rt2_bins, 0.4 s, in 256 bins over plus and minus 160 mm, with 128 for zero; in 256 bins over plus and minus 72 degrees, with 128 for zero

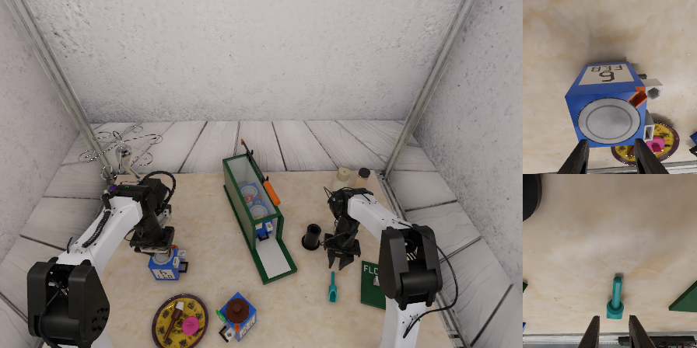R 310 -253 58, -30 10 -95, -25 -97 -2, 26. L 328 266 126, -2 -1 -100, -10 -99 1, 40. Camera -75 5 863, 69 -4 -72, -4 -100 2

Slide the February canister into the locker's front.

0 109 138 141 116 69 128 133 135 127 134 128 124 128 146
